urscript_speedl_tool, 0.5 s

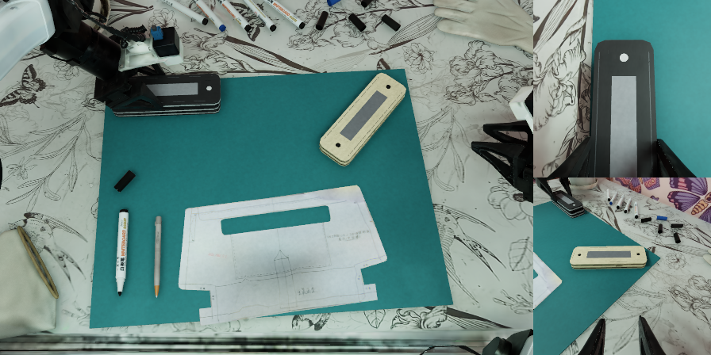R 306 604 312, -66 47 59, 66 -1 75, 29. L -174 671 437, 57 82 3, 5 0 -100, 55. Camera 712, 0 92 39, 100 0 0

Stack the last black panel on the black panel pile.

speedl(in_tool([0.000, 0.000, 0.000, 0.00, 0.00, 0.00]), a=5) # right
rq_move(172) # right
speedl(in_tool([-0.001, -0.001, -0.001, 0.00, 0.00, 0.00]), a=5) # left
rq_move(132) # left
